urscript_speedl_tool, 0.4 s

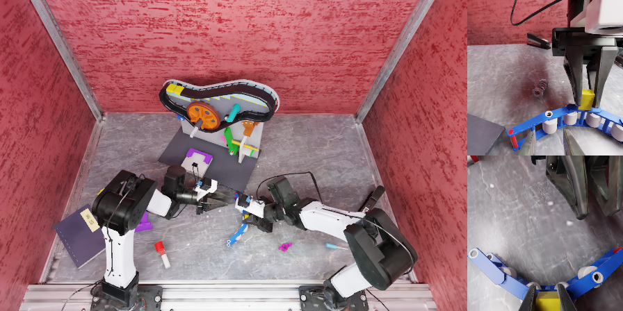R 69 902 369, -70 70 11, 17 1 99, 18. L -7 886 426, 99 16 -4, -4 -2 -100, 26. Camera 962, 2 82 57, 100 -3 0

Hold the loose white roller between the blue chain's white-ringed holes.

speedl(in_tool([0.000, 0.000, 0.001, 0.00, 0.00, 0.01]), a=5) # right
rq_move(255) # right
speedl(in_tool([0.000, 0.000, 0.000, 0.00, 0.00, 0.00]), a=5) # left
rq_move(185) # left
